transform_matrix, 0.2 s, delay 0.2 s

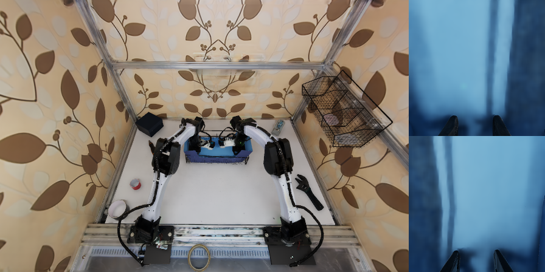R 446 -120 29, 3 9 -100, 100 -3 2, 31. L 445 116 20, 1 -7 -100, -100 4 -1, 31. Camera -134 60 880, 63 1 -77, 1 -100 0
right matrix: 0.029 0.999 0.026 0.446 0.995 -0.032 0.095 -0.120 0.095 0.023 -0.995 0.029; gripper: 0.031
left matrix: -0.038 -0.999 0.006 0.445 -0.997 0.037 -0.074 0.116 0.074 -0.009 -0.997 0.020; gripper: 0.031

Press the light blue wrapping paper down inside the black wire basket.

right matrix: 0.032 0.999 -0.002 0.440 0.996 -0.032 0.080 -0.124 0.080 -0.004 -0.997 0.019
left matrix: -0.031 -1.000 0.004 0.445 -0.997 0.031 -0.067 0.116 0.067 -0.006 -0.998 0.019
